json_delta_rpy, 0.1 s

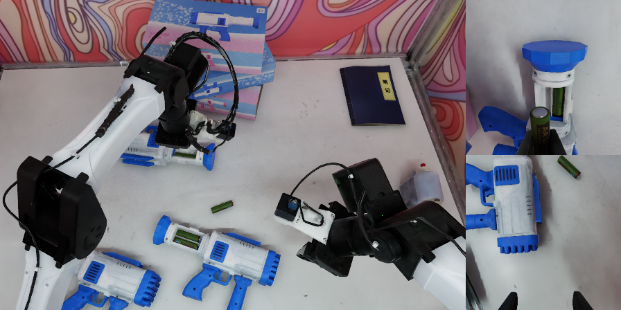R 208 -163 138, 19 41 -89, 90 -43 0, 45. L 458 69 93, 16 -4 -99, -97 17 -17, 13. Camera 20 -17 795, 49 -3 -87, -3 -100 2

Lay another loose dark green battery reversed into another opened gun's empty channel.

{"left": {"position": {"x": -0.4, "y": 0.4, "z": 0.4}, "grip": 0.00}}
